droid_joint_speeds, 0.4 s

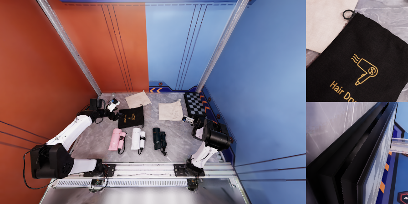R joints -23 108 29 58 -10 -94, 406 -446 47, 91 -20 -35, 34 -8 93, 6. L joints 0 82 61 -30 32 32, 368 214 175, 53 -54 -65, -70 -71 1, 84. Camera -54 -64 793, 65 0 -76, 0 -100 -1

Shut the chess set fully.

[-0.01, 0.00, -0.01, 0.01, -0.01, 0.00, 1.00, 0.00, 0.00, 0.00, 0.00, 0.00, 0.00, 0.10]
